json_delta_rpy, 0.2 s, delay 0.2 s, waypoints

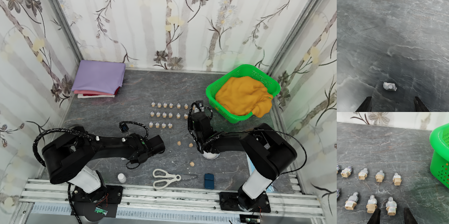R 379 -104 81, 89 9 -45, 12 -99 4, 28. L 222 198 46, 58 40 -71, 60 -80 3, 43. Camera -155 18 877, 56 1 -83, 5 -100 2

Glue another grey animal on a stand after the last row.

{"right": {"position": {"x": -45.5, "y": 6.4, "z": -15.5}, "rotation": {"roll": -7.8, "pitch": 14.0, "yaw": 7.6}, "grip": 0.40}, "left": {"position": {"x": -1.2, "y": 5.1, "z": -2.1}, "rotation": {"roll": 2.5, "pitch": 0.3, "yaw": 0.2}, "grip": 0.47}}
